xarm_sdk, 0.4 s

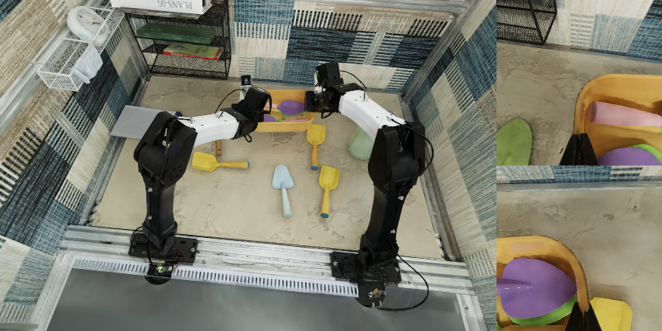R 523 -138 126, 61 12 -78, 10 -99 -7, 3. L 481 94 136, 85 7 -53, 12 -99 6, 3. Camera -182 46 845, 51 3 -86, 9 -100 2
right.set_servo_cartesian([522.9, -137.7, 126.3, -174.6, -38.0, 2.2])
right.set_gripper_position(29)
left.set_servo_cartesian([481.0, 93.7, 135.9, 173.5, -57.9, 12.3])
left.set_gripper_position(30)

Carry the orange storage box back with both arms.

right.set_servo_cartesian([586.2, -217.3, 126.1, -174.1, -38.4, -2.2])
right.set_gripper_position(0)
left.set_servo_cartesian([563.0, 11.9, 139.9, 173.2, -58.5, 7.6])
left.set_gripper_position(0)
